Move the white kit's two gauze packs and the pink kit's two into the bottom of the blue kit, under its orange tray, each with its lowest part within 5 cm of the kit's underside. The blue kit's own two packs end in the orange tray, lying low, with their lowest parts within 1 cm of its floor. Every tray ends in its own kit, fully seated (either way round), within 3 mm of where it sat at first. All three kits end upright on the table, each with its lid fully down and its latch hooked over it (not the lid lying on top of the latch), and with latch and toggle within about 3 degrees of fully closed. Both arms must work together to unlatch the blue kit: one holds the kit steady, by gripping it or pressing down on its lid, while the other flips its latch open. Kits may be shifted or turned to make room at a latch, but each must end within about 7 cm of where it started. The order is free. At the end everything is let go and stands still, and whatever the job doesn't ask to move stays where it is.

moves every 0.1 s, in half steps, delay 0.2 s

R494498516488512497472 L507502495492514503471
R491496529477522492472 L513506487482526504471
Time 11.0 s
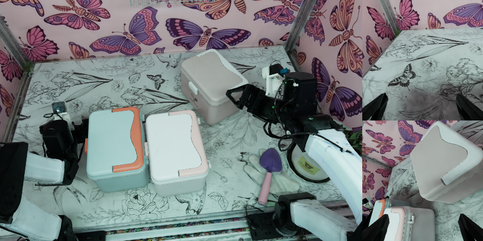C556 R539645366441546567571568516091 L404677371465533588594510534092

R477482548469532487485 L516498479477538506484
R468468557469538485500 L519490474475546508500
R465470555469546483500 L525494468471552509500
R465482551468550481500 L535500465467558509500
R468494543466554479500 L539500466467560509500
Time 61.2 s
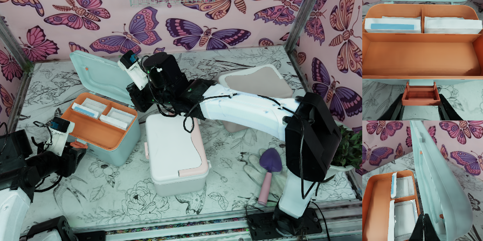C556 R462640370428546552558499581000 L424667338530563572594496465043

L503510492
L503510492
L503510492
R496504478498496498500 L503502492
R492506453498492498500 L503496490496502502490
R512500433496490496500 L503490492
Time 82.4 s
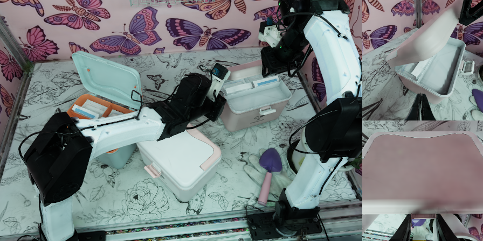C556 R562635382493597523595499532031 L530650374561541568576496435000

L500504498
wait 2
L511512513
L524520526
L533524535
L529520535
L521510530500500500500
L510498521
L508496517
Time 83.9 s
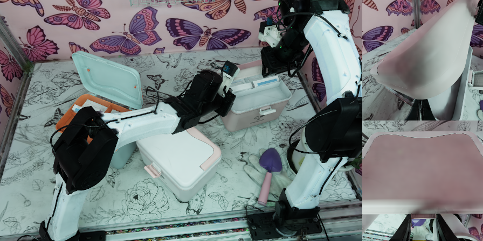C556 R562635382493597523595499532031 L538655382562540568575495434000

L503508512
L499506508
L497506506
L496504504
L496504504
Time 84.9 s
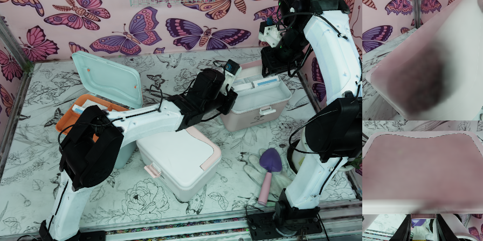C556 R562635382493597523595499532031 L540656384561541568575496434000

hold
hold
hold
R500502500500500500526
R500502500500500500526
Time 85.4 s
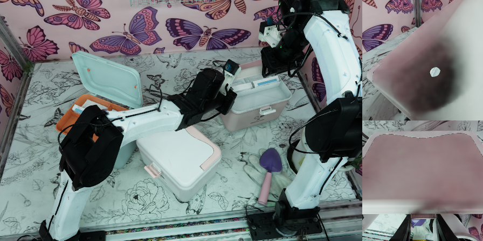C556 R562635382493597523595499532031 L539656385561542568576496435000

R502500500500500498515
R506500503
R508500503503502494500 L502494502
R508500503503502494500 L502492502
R514496481 L502492500
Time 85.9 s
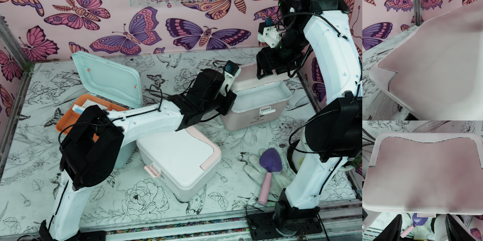C556 R561635381491597522594501533056 L539657384560543567576496435000

R520494458 L502492502
R526488440 L502492502
R529474432508502499500 L502492500
R522472456510502499500 L495478514502498500500
R514482477508500499500 L489462527500494500500
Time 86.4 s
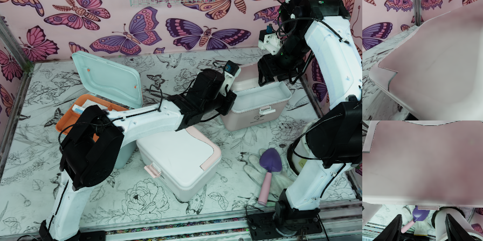C556 R562637375492598519594501533056 L539657384560543567576496435000

R505492492 L483444547502492498500
R504498496 L480436560504490498500
R504496496 L475446568504488498500
R504496498 L473462570502488500500
R504494498 L480494544498492504500
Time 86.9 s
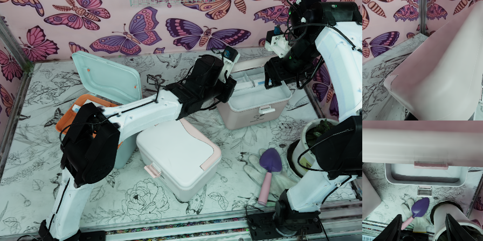C556 R564635371492597522594500533056 L538647392559539571578496437000

R504494498 L478514542493492505500
R502492498 L480524538493492507500
R502494498 L482522542493492507500
L481524530493494507500
L481522526493496505500
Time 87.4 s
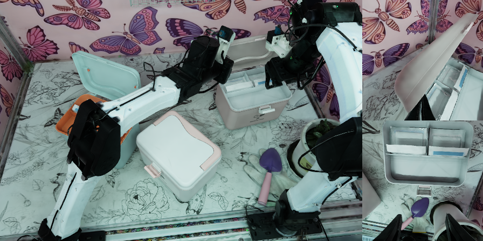C556 R565634371492597523594500533056 L535640403556534576581495442000

L484522521493496505500
L490520521495496506500
L490522519495496506500
L490524517493496505500
L488524517493496505500
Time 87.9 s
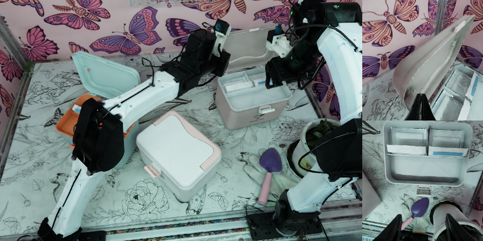C556 R565634371492597523594499533056 L533639409554532578583495444000

L488524517493496505500
L488524517493496505500
L491526511493498505500
L492526503493498505500
L492528499493498505500
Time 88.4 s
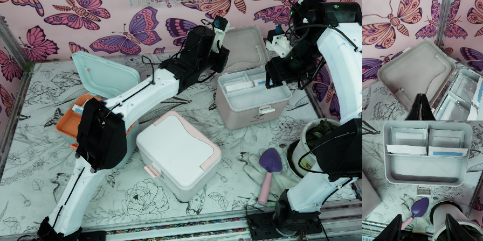C556 R565634371492597523594499533056 L532638413553531579584495446000

L494528499493498505500
L494528497493500505500
L494528497493500505500
L494526497493500505500
L494522499493500505500
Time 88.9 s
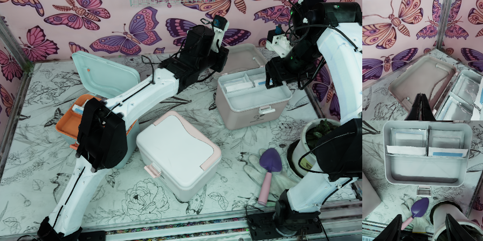C556 R565634371492597523594499533056 L532638413553531579584495446000

L496514500496500504500
L498508500
L500504500
hold
hold
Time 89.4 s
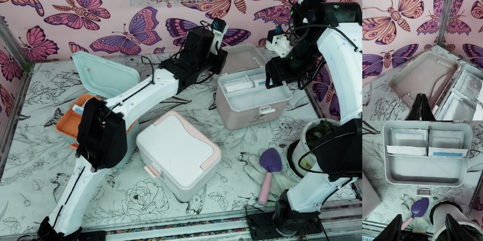C556 R565634371492597523594499533056 L531641413552535578584496446000

hold
hold
R477496490507494507460 L495490473
R456490482517486512460 L487478447502502498500
R454486480517484512464 L485468444
R443476468523480514484 L482422434509504493500
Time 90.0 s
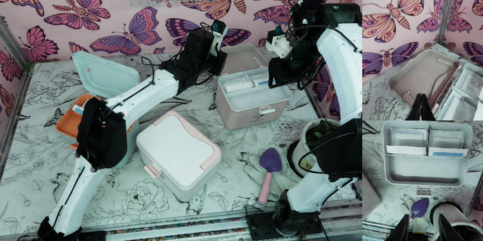C556 R564635370492597523594500533027 L530646412551538577584496446000

R437478464523478516500 L487390426513506489500
R431488449521476516500 L485398408509506491500
R443486464517480516500 L493412427509506491500
R441486464519480516500 L487432428504504496540
R437490462521480516500 L477450427498502502540
